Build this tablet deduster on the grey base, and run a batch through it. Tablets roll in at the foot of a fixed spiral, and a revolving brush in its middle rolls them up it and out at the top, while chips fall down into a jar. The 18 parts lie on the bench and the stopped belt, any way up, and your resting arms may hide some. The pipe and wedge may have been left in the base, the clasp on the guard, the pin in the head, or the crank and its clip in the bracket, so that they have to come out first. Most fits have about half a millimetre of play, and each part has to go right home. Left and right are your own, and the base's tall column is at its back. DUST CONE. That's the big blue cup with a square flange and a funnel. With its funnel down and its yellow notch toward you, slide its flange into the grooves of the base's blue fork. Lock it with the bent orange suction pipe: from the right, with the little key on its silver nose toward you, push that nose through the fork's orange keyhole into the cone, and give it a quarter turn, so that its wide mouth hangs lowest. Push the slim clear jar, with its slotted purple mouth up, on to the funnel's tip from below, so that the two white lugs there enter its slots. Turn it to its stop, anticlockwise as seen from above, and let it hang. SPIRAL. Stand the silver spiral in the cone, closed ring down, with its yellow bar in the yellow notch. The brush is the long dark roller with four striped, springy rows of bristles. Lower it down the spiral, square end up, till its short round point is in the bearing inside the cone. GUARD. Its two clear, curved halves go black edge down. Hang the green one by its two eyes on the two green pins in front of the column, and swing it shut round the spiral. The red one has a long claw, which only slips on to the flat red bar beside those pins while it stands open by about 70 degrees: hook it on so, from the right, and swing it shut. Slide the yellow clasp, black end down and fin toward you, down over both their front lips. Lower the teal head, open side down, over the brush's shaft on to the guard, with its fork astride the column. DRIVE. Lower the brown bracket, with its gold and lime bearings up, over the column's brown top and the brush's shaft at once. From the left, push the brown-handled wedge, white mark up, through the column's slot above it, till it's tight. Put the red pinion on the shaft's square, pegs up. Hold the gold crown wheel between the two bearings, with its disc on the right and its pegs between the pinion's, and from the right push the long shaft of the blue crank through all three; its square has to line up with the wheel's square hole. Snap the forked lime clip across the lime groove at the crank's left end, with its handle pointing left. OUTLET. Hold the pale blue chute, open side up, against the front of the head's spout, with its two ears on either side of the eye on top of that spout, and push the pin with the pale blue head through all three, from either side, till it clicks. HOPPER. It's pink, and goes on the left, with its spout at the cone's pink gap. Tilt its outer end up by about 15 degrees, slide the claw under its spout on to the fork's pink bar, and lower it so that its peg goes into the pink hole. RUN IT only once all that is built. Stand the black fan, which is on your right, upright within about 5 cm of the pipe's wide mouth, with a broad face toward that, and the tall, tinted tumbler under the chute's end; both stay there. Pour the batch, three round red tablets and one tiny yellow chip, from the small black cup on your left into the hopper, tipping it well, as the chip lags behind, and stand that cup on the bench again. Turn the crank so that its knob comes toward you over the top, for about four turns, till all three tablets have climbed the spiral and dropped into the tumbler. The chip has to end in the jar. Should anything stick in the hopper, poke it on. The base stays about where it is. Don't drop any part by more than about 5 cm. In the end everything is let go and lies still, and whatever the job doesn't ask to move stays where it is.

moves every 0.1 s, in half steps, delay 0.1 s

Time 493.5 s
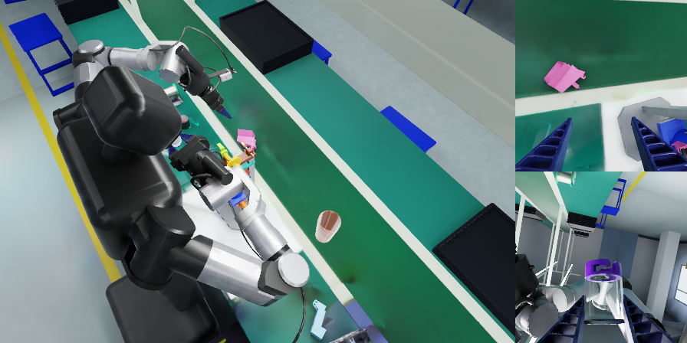C558 R433701406442532575428523434037e513692297 L472736459554584500543472414062e371682466

R516446503514496491490 L496458481469488510500
R524446503518496485490 L498444479467488509500
R525456499516496483490 L499442477467488511500
R529470496514496481490 L498440471467490511500
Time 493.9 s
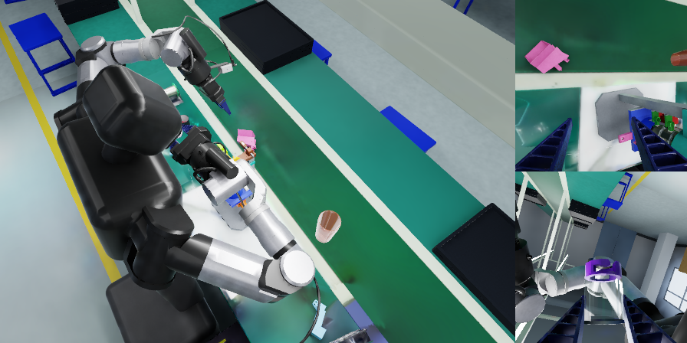C558 R436692406442530576433535435037e515685296 L471727454548586485551458425062e375680467

R531478490515496479490 L499440469467490509500
R536490487516496475490 L497440467467490511500
R536496483514496472490 L497440467467490511500
R542510478512498472490 L497440467467490511500
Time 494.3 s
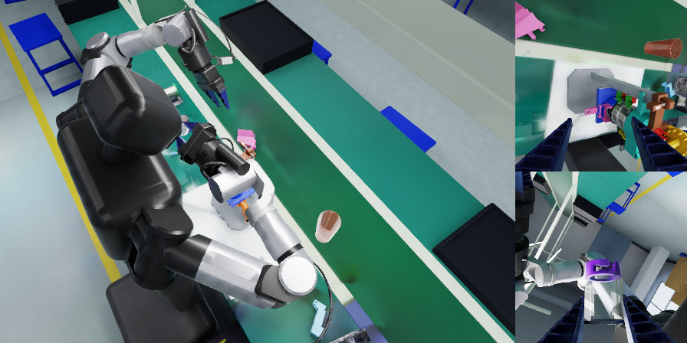C558 R443690403444532577444554437037e515679290 L470714447543584467560446441062e381677469

R542518474513496468490 L495442466465490511500
R541522472511496468490 L497440467465490511500
R541522472513498468490 L497440467467490511500e512480503
R541524472514496466490 L497440467467490511500e506476501
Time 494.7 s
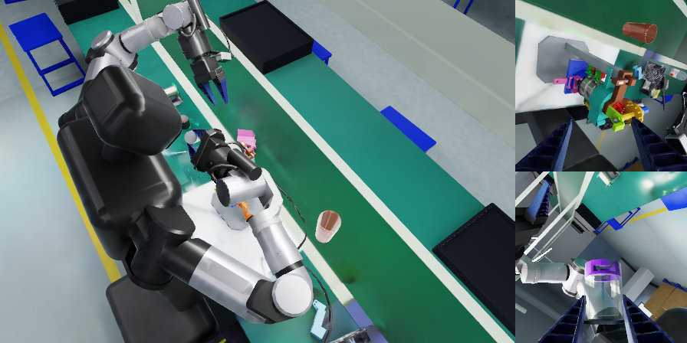C558 R451693397451536579461572443037e512677280 L469702439539576449568438461062e385676469

R539524470511496468490 L494442470467490511500
R541522470511498468490e476480452 L495444468467490511500
R541524470511496468490 L495444466467490511500
R540522474513496468490 L507480457478494507500
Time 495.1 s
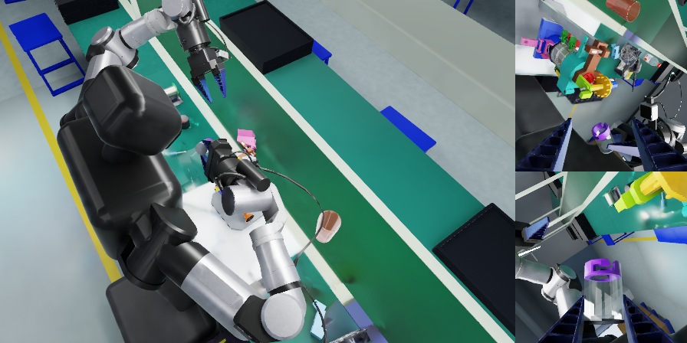C558 R460698390458540581486585450037e506674270 L469690431538564433576437483062e387674469

R542522478513498470490 L519516449489498504500
R536516496509500475490 L510520463
R530510513507500479490 L501508488
R526502539506500483490
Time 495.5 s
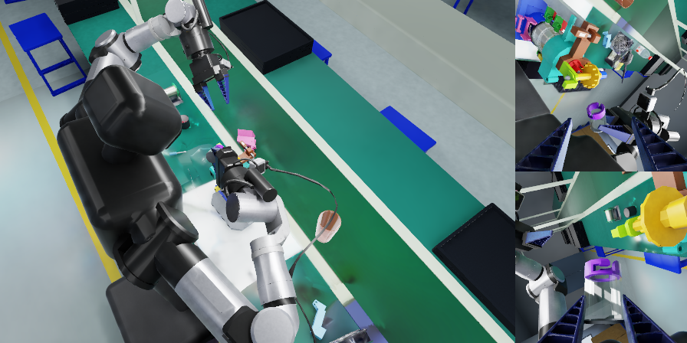C558 R467701391465542584501590456037e506675269 L471692425537562431577438486062e387676469

R520498558505502489490 Le494490501
R512494566503502495490 Le494490501
R505492569502502498490
R504490564
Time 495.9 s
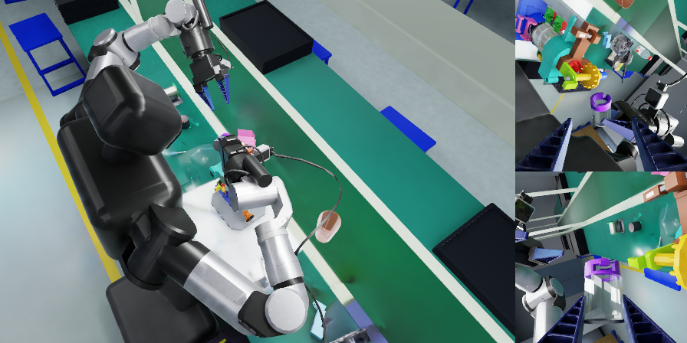C558 R470700403468541585503591458037e511677278 L471692425537562431577438486062e387675469

R502494539500502500490
R505496532
R503496533
R503496533500502500490
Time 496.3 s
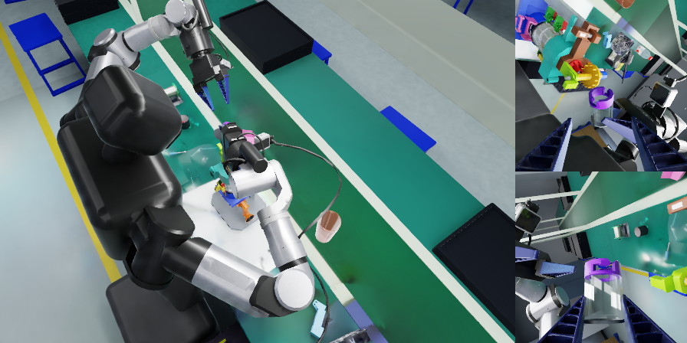C558 R470698411468541586503591458037e514680289 L471692425537562431577438486062e387675469

R504498528
R503498523
R504498519500502502490
R503500515
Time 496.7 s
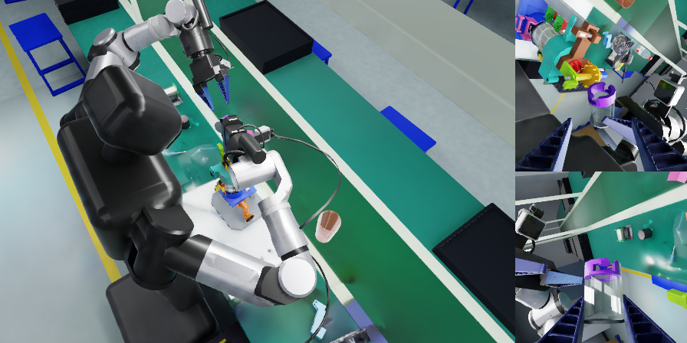C558 R470697415469541586501591458037e516681293 L471692425537562431577438486062e387675469

R501500513
R502500511
R504500511
R503500513
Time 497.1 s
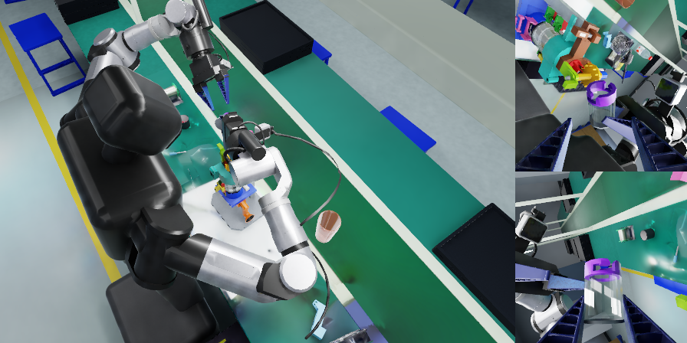C558 R470697417469541586501590457037e516681296 L471692425537562431577438486062e387675469

R502500509
R501502504
hold
hold
